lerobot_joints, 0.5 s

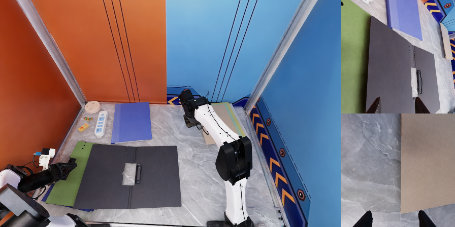R joints 21 121 114 -67 23 7, 464 -199 162, 40 -28 -88, 11 -93 35, 52. L joints 54 85 52 -67 57 42, 236 385 138, 63 -57 -52, -1 -68 73, 37. Camera -56 -40 835, 65 -2 -76, -2 -100 1
{"right_j1.pos": 21.0, "right_j2.pos": 120.7, "right_j3.pos": 114.1, "right_j4.pos": -66.9, "right_j5.pos": 23.1, "right_j6.pos": 6.7, "right_grip.pos": 55, "left_j1.pos": 54.0, "left_j2.pos": 84.6, "left_j3.pos": 51.8, "left_j4.pos": -67.2, "left_j5.pos": 57.3, "left_j6.pos": 42.3, "left_grip.pos": 40}

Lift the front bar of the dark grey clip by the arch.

{"right_j1.pos": 23.5, "right_j2.pos": 130.0, "right_j3.pos": 121.2, "right_j4.pos": -65.5, "right_j5.pos": 40.1, "right_j6.pos": 2.8, "right_grip.pos": 54, "left_j1.pos": 30.4, "left_j2.pos": 65.7, "left_j3.pos": 47.0, "left_j4.pos": -59.7, "left_j5.pos": 42.1, "left_j6.pos": 14.6, "left_grip.pos": 23}
